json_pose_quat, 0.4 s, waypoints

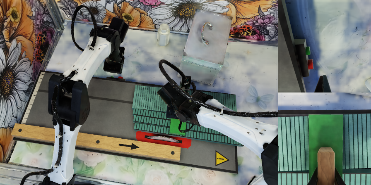R 299 -88 91, 41 -5 -91, -12 -99 0, 20. L 482 158 82, 18 -3 -98, 98 -12 18, 0. Camera -37 37 896, 45 3 -89, 3 -100 -2
{"right": {"position": [0.299, -0.088, 0.091], "rotation": [0.013, 0.975, -0.061, 0.213], "gripper": 0.020}, "left": {"position": [0.482, 0.158, 0.082], "rotation": [0.072, 0.747, 0.659, 0.058], "gripper": 0.000}}

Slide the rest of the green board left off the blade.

{"right": {"position": [0.294, -0.103, 0.147], "rotation": [0.009, 0.977, -0.053, 0.205], "gripper": 0.000}, "left": {"rotation": [0.072, 0.747, 0.659, 0.057]}}
